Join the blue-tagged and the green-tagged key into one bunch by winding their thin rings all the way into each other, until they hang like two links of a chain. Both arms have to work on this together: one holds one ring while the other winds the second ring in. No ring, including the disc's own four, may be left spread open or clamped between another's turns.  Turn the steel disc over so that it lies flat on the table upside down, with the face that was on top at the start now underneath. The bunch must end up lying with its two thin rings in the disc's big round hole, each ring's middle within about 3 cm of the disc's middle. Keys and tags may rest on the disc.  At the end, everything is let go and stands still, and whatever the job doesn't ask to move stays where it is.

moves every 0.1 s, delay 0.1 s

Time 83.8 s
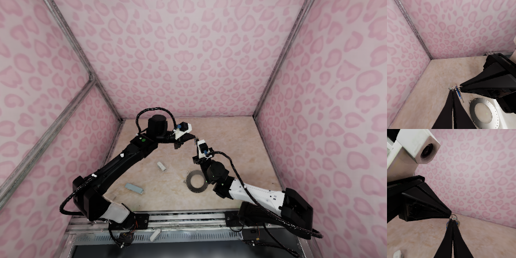C550 R504643352467484593594492532002 L501641356592532524518521404002

R501500502
R501499502
R501500502
hold
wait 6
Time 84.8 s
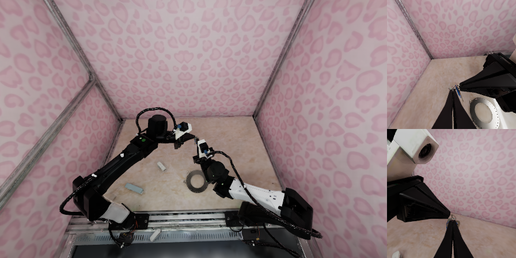C550 R504643352468484593595492531002 L501641356591532524518521404002

hold
R499499500 L501499499
R499499500
R498499499
R497499499
R498498499 L501499499
R498497500 L501499498
R498496499 L501499498
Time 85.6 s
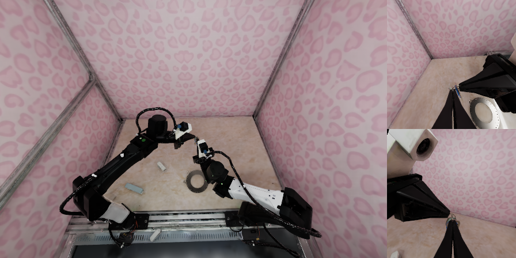C550 R504644353469485594595492530002 L501641356591532525518521404002

R498496499
R498496499 L501499498
R498496499 L501499498
R498497499 L501499498
R499497499
R499497499
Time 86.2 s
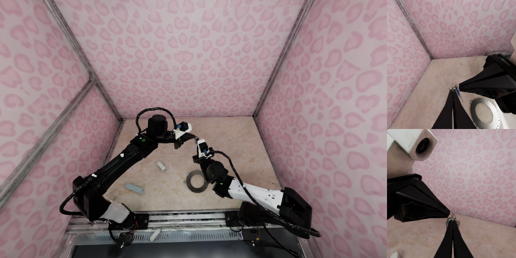C550 R504643353469484594595493530002 L501641356591532525519521404002

R499498499
R499498499
R499498499
R499498499
R499498499
R499498499
R499498499
R499498499
R499498499
R499498499
R499498499
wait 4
R501500500
hold
R503500500
R504501501
R505501501
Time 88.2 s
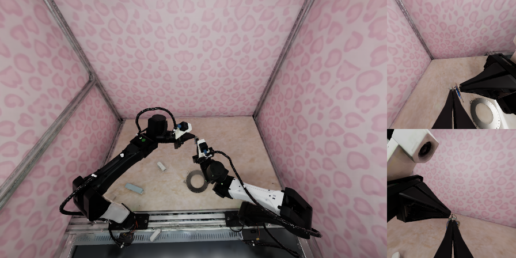C550 R504643352468484593595493531002 L501641356592532525518521404002

R505502502
R504502502
R504503502
R505507504 L499498504
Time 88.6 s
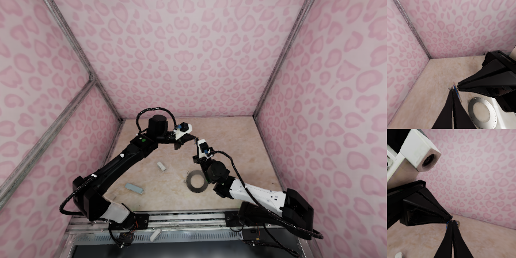C550 R504641352466482592594493533002 L501642354592533522516519403002

R505509504498503499499 L498497506502498499499
R505509504498503499499 L498497506502498499499
R505509504498503499499 L498497506502498500499
R505509503498503499499 L499497506502498500499
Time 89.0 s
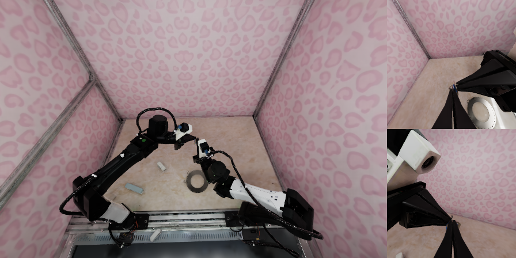C550 R504641352466482592594494533002 L501642354592533522516519403002

R504509503498503498499 L498497505502498500499
R504509503498503498499 L498498505
R503508502498502498499 L499498505
R502508502 L499498505
